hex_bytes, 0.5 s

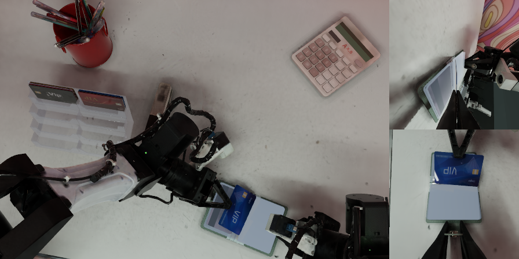R 165 797 -14, -57 79 21, 38 2 93, 21. L 48 778 44, 78 47 -42, 44 -88 -17, 0. Camera 817, -1 97 24, 100 1 0

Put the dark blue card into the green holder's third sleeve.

8057F88038178007F8FFF7E57F3804800800800FFF
